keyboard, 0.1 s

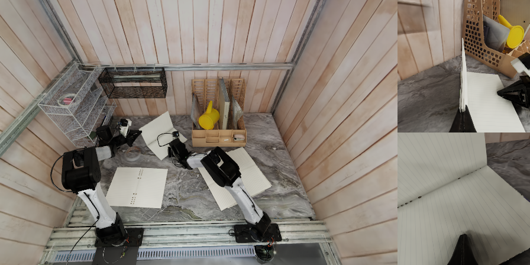R -169 859 606, -43 48 77, 90 23 37, 0. L -344 745 621, 70 22 68, 71 -10 -70, 2. Camera 879, -1 77 64, 100 1 0

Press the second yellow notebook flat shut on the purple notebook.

L> d1 r1 x2
